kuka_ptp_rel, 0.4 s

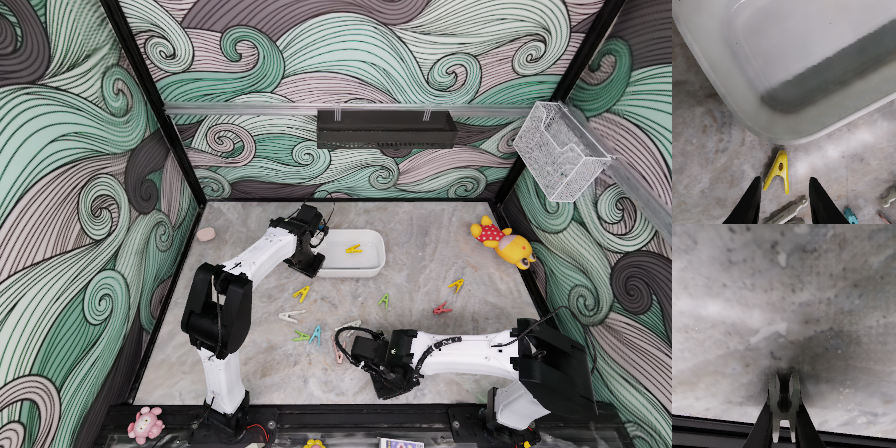R joints 71 94 51 -50 -1 55, 79 -71 16, -2 -5 -100, 28 -96 4, 15. L joints -23 108 84 -53 2 6, 374 142 94, 21 -12 -97, -49 -87 0, 34. Camera -118 74 872, 65 -1 -76, 0 -100 1

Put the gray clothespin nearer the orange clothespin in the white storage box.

R: PTP_REL {A1 -11.65, A2 2.36, A3 11.18, A4 -0.58, A5 2.79, A6 -17.00}
R: GRIP(0.0)
L: PTP_REL {A1 1.67, A2 -2.90, A3 -9.57, A4 5.40, A5 0.55, A6 6.44}
L: GRIP(44.3)
